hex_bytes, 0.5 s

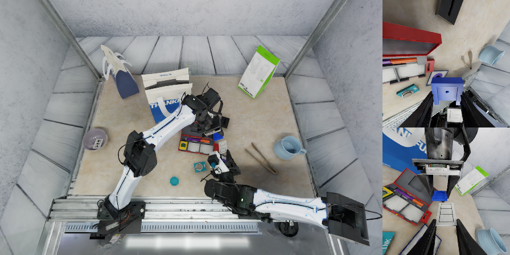R 135 703 210, 3 23 97, 83 -55 10, 35. L 116 725 304, 53 82 -22, 85 -52 12, 44. Camera 850, 0 90 43, 100 0 0

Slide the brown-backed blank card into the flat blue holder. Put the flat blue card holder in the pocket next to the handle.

7FE7F880080C7FE7FFFFF7F180F8158007F4810FFF
